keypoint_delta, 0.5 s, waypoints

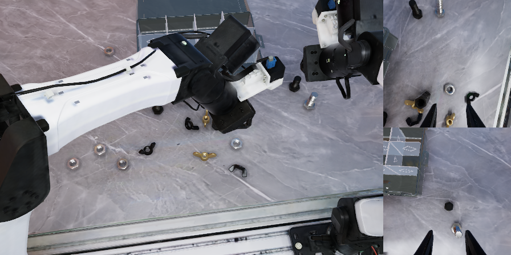R 253 572 467, -7 82 57, 99 0 13, 40. L 98 587 351, 48 86 14, 38 -6 -92, 38. Camera 706, 0 87 49, 100 0 0

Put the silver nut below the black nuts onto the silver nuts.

R500500500495500500504500501 L525546501444527481452519494
